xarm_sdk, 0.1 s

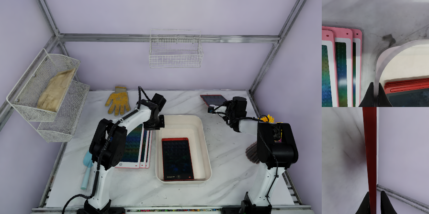R 537 -316 106, 88 -4 -48, 48 0 88, 12. L 410 76 69, 23 -13 -97, 1 -99 13, 4. Camera -126 65 895, 63 -1 -77, -1 -100 1
right.set_servo_cartesian([536.8, -315.9, 105.7, 118.7, 1.0, 88.0])
right.set_gripper_position(103)
left.set_servo_cartesian([409.7, 75.9, 69.3, 172.2, -12.9, 2.2])
left.set_gripper_position(37)

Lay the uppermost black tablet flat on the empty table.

right.set_servo_cartesian([530.6, -305.0, 77.1, 118.6, -0.3, 90.7])
right.set_gripper_position(398)
left.set_gripper_position(0)
